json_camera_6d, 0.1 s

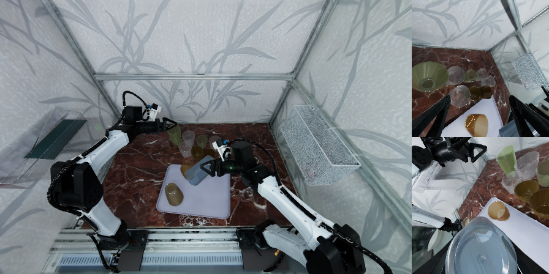R 6 126 631, -84 5 53, 53 0 85, 69. L -187 -58 746, 76 -11 64, 62 -13 -77, 95. Camera 799, 0 -64 -77
{"right": {"position": [0.006, 0.126, 0.631], "rotation": [-0.042, -0.999, 0.030, 0.535, 0.003, 0.845], "gripper": 0.069}, "left": {"position": [-0.187, -0.058, 0.746], "rotation": [-0.162, -0.986, 0.031, 0.624, -0.126, -0.771], "gripper": 0.095}}

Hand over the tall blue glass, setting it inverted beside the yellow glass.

{"right": {"position": [0.004, 0.161, 0.618], "rotation": [-0.248, -0.966, -0.069, 0.585, -0.206, 0.785], "gripper": 0.052}, "left": {"position": [-0.206, -0.037, 0.788], "rotation": [0.037, -0.999, 0.037, 0.744, 0.003, -0.669], "gripper": 0.095}}
